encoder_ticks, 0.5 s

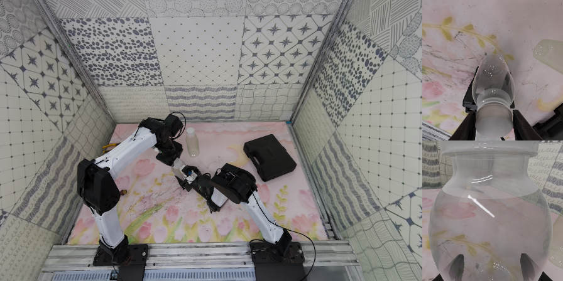R joints 49 136 51 82 2 -9, 350 93 54, 67 73 -7, 74 -66 14, 62. L joints -31 108 101 -73 1 -88, 340 109 170, 11 -10 -99, 84 -53 14, 40. Camera -129 -58 879, 63 0 -77, -1 -100 -1
2601,3597,2624,2976,2067,1949,62,1696,3276,3194,1214,2054,1052,40

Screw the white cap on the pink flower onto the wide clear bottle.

2600,3599,2628,2987,2065,1949,56,1690,3264,3170,1229,2046,1890,38
